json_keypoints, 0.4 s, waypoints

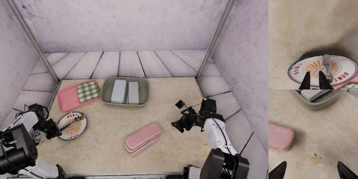R 292 -295 148, 50 49 -72, 71 -71 1, 89. L 260 395 61, 13 -18 -98, 77 64 -2, 14. Camera -120 -50 890, 65 0 -76, -2 -100 -1
{"right": {"points": [232.6, -353.6, 234.0, 253.7, -256.9, 147.0, 330.6, -333.9, 148.1]}, "left": {"points": [244.4, 416.1, 178.0, 272.9, 405.4, 60.7, 246.9, 383.8, 61.2]}}

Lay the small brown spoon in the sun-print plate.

{"right": {"points": [229.2, -356.8, 234.6, 248.5, -257.8, 149.6, 326.3, -334.4, 148.3]}, "left": {"points": [244.1, 415.8, 178.1, 267.6, 400.6, 61.0, 252.2, 387.8, 61.3]}}
